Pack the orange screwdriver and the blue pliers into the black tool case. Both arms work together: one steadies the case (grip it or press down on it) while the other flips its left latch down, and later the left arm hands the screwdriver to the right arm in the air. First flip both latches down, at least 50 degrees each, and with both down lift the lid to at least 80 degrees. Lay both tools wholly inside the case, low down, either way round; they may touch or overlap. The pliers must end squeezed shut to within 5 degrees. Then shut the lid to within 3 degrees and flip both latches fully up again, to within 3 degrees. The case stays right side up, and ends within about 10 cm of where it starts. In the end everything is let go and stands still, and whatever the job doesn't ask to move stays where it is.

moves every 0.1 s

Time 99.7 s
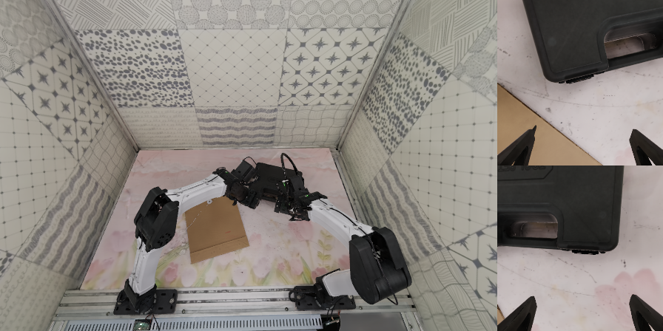C550 R544702357497591542596514477093 L502704369530592525585486449093

R501501498 L507499507503500498500
L503501505
L501502503
L499504501
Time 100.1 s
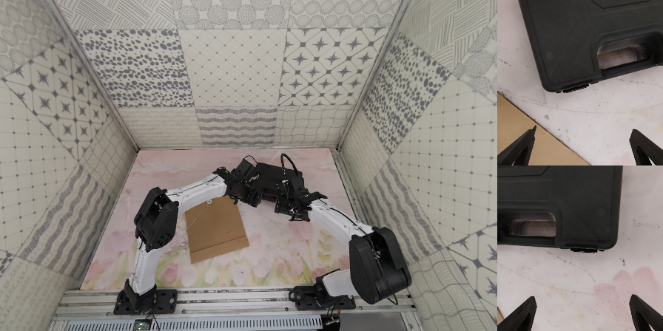C550 R544703356497591541596513477093 L504702371532590528584485449093

L498505500
L498506499
L498506499
L498505499
L499505499
L499505499
L499503499
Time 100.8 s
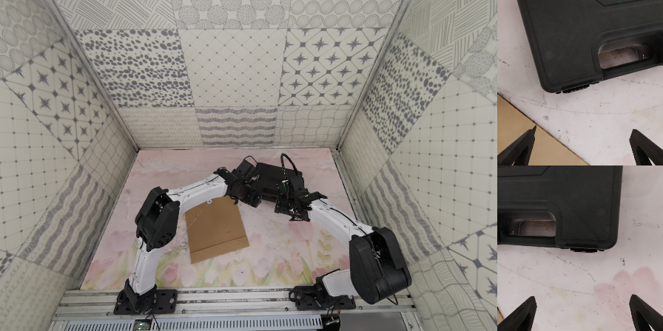C550 R544703356497591541596513477093 L504703371532591527585486449093

L498501499
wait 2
R499498517504499500500
R498496533508497501500
R501501545509497501500
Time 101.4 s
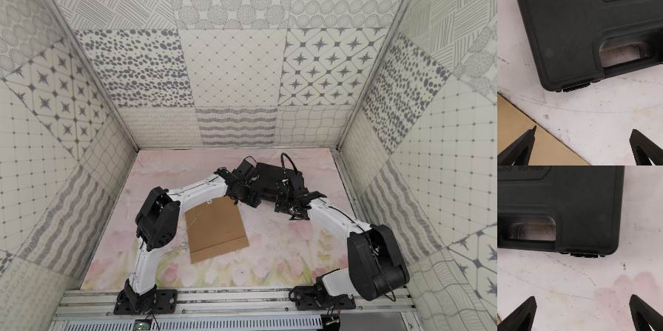C550 R545704359498591542597513477093 L504703370531591527585486449093

R504504552510498501500
R504507543508498501500
R503509531507497501500
R501509523505497501500
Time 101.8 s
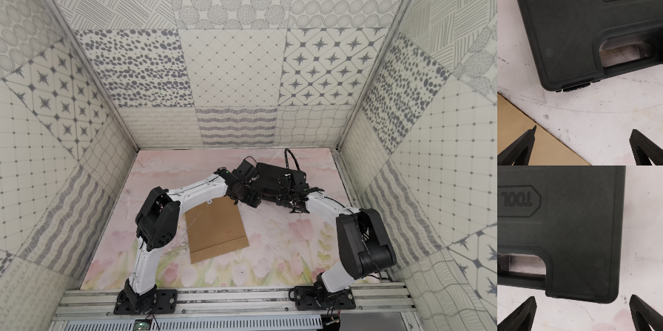C550 R548708369499589546597513477093 L504703370531591526585486449093

R501509520503498501500
R499508514
R497504511502498502500
R495497510503498502500
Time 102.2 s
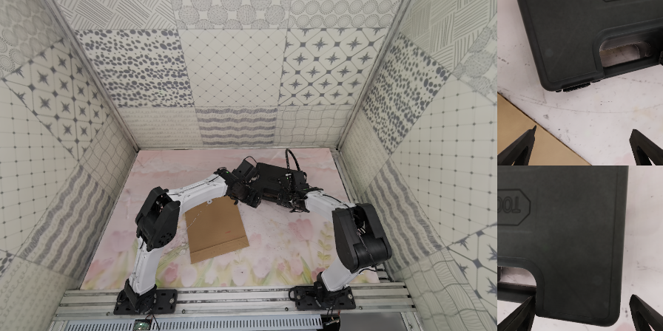C550 R549711371499589546597512477093 L504703370531591526585486449093

R496497509503498502500
R496497508502498502500
R496498508502498502500
R497498507
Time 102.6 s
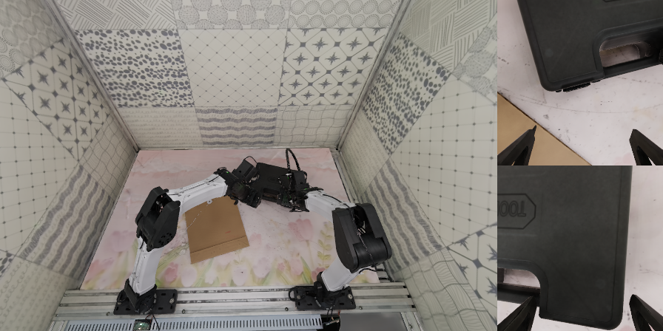C550 R549710372498588547597514478093 L504703370531591526585486449093

R497498506
R498498504
R499499502
hold
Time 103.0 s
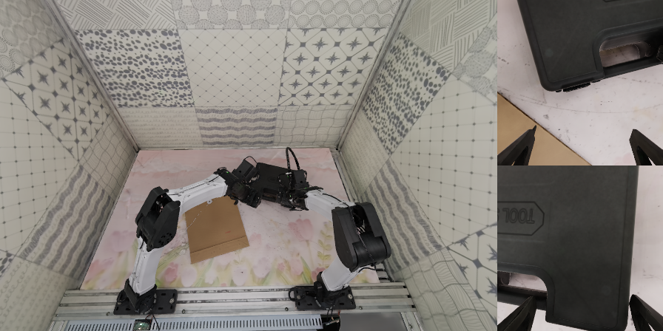C550 R548710373497588548597515480093 L504703370531591526585486449093

hold
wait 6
R501500499500500500494
R501501499500500500494
R500501499500500500488
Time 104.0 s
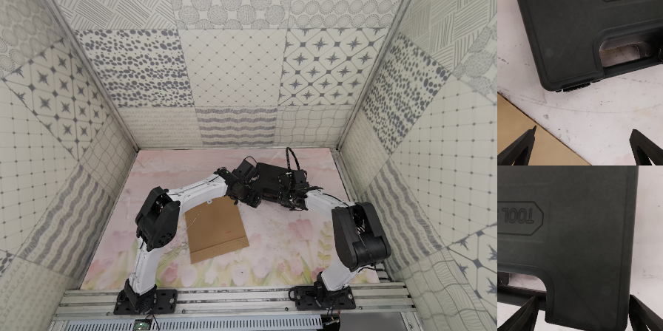C550 R548710373497588548597515479086 L504703370531591526585486449093

R500501499500500500488
R502501501500498500488
R505501503500497500488
R515503505498497499494
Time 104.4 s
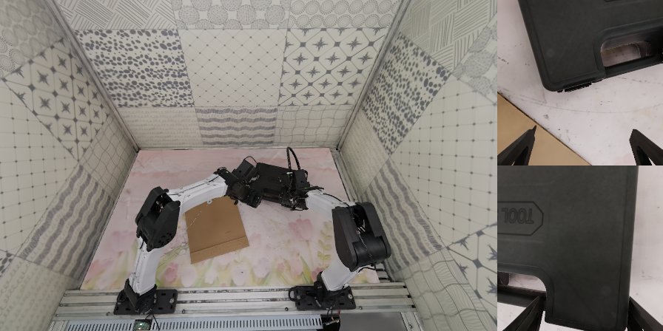C550 R548710373496588548597515480079 L504703370531591526585486449093

R523505506496497499494
R530505511496499499494
R535505513496500500504
R537505514496502500500
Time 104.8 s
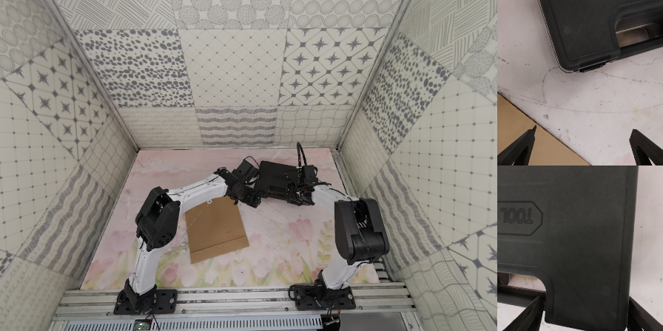C550 R557710379494588547598515484079 L504703370531591526585486449093

R537505514497502500500
R535505514497503500500
R534505514497503500500
R528505510497503500500
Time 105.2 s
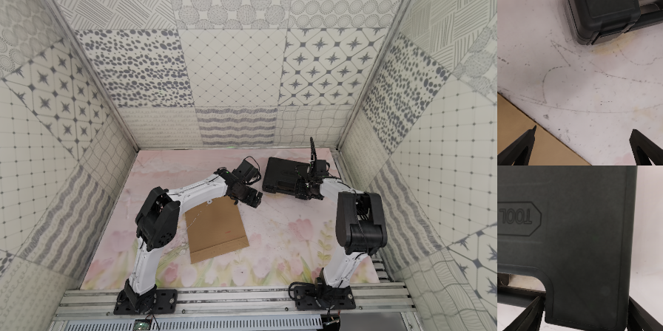C550 R566710384495588546597515483078 L504703370531591526585486449093

R522505507498504500500
R513503505500503500500
R508501506501503500500
R507501505501503500516
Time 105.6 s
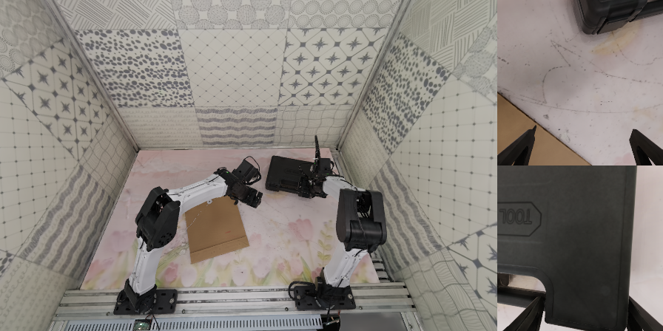C550 R570710387495588547597515482080 L504703370531591526585486449093

R507501505501503500516
R506501504501503500511
R502499503
R501499503
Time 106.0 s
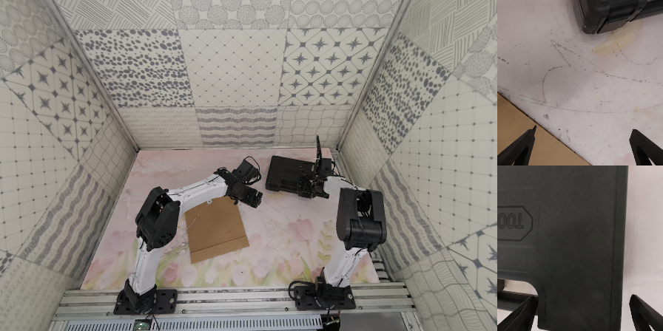C550 R572710387496588547597515481093 L504704370531591526585486449093

R501499502
R499491493497501500500
R498483484493501501500
R498467484496500500500
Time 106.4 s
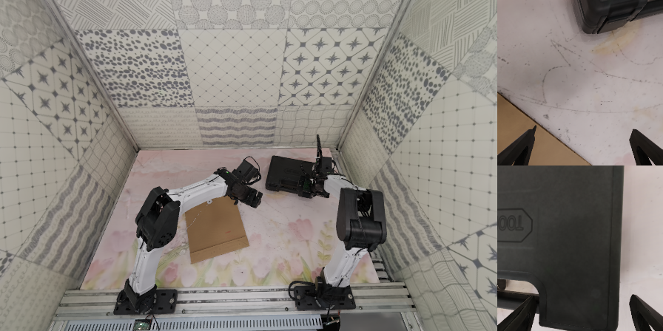C550 R572710387496589546597515479093 L504704370531591526585486449093

R498452485500500500500
R495467474500500500500
R492489462497499500500
R492509456493499500500
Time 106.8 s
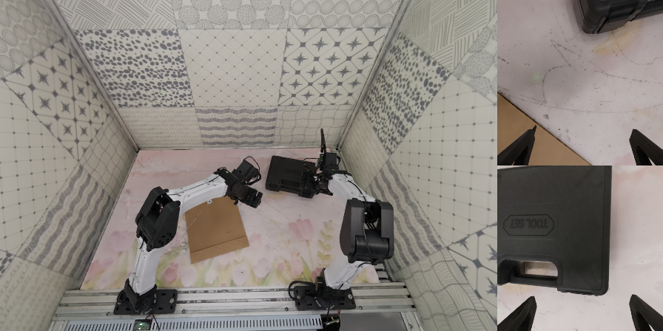C550 R572699382497588547597515479093 L504704370531591526585486449093

R491518456490499501500
R493511471494499501500
R494502482497499500500
R495498488
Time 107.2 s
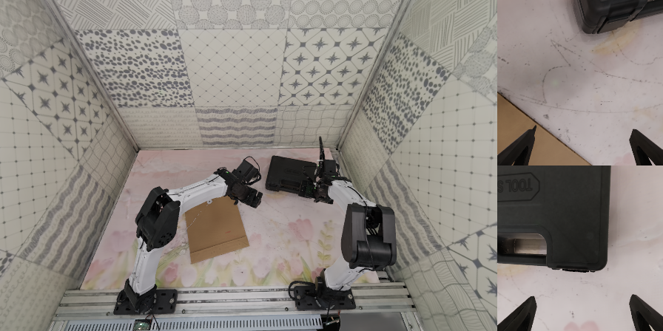C550 R571703375496591542597514478093 L504704370531591526585486449093

R495498490
R496499490
R496499490
R497499491
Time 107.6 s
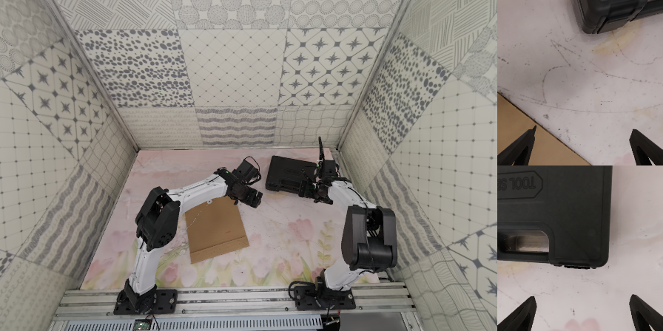C550 R570702374496591542597514479093 L504704370531591526585486449093

R498501493
R499502496
R499502498
hold
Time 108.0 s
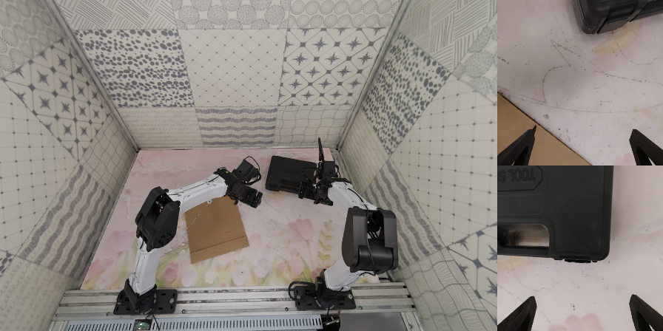C550 R570702373496591541597514479093 L504703370531591526585486449093

hold
hold
hold
hold
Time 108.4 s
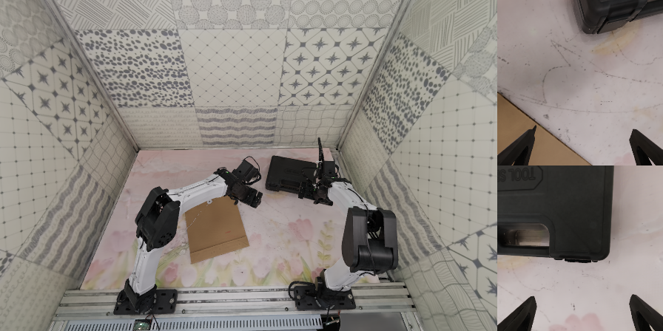C550 R570702373496591541597514479093 L504703370531591526585486449093

hold
hold
hold
hold
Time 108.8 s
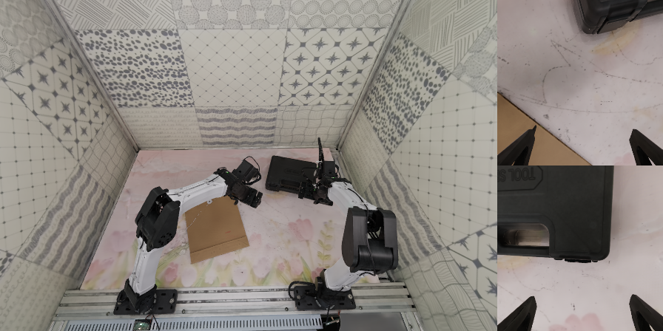C550 R570702373496591541597514479093 L504703370531591526585486449093

hold
hold
hold
hold
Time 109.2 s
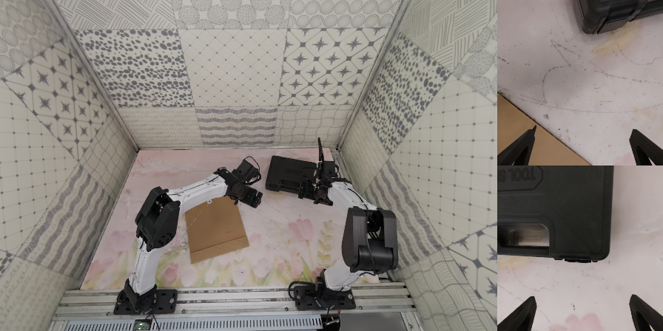C550 R570702373496591541597514479093 L504703370531591526585486449093

done
